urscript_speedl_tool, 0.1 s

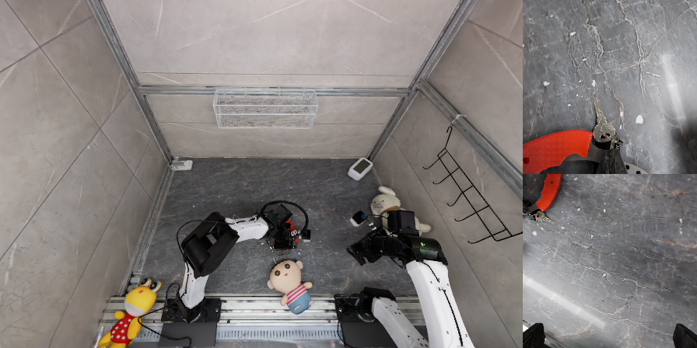R 355 727 278, -23 89 40, 86 0 51, 93. L 144 869 332, 59 81 -5, -15 4 -99, 2. Camera 905, 1 78 63, 100 -1 0

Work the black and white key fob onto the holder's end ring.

speedl(in_tool([0.000, 0.000, 0.000, 0.00, 0.00, 0.00]), a=5) # right
rq_move(0) # right
speedl(in_tool([0.003, 0.016, 0.012, -0.23, 0.05, 0.08]), a=5) # left
rq_move(254) # left
